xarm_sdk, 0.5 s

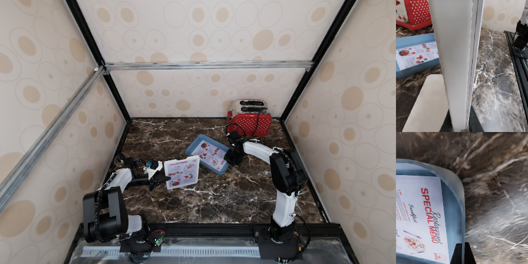R 352 -133 28, 10 16 -98, -55 -82 -19, 2. L 220 199 135, 23 -93 -30, -95 -28 14, 14. Camera -125 48 884, 64 1 -76, 0 -100 0
right.set_servo_cartesian([352.3, -133.4, 27.9, -169.2, 0.3, -33.8])
right.set_gripper_position(21)
left.set_servo_cartesian([220.1, 198.8, 135.5, 154.6, -70.6, -49.4])
left.set_gripper_position(124)

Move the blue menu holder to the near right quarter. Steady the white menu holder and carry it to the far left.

right.set_gripper_position(0)
left.set_servo_cartesian([267.2, 220.9, 219.1, 232.8, -52.2, -110.9])
left.set_gripper_position(0)
